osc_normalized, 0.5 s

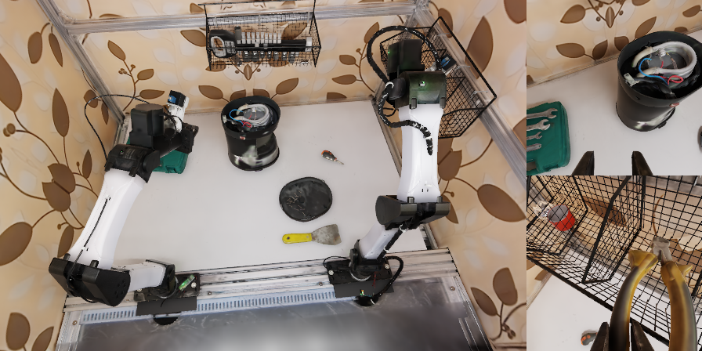R 331 -420 406, 48 -58 -66, -85 -50 -17, 16. L 355 173 337, 76 -35 -54, -42 -91 0, 27. Camera -190 -1 956, 52 -2 -86, -8 -100 -2

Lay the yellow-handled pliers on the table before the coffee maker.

[-0.110, 0.256, 0.185, -0.359, -0.119, 0.273, 1.00, 0.000, 0.000, 0.000, 0.000, 0.000, 0.000, 0.43]
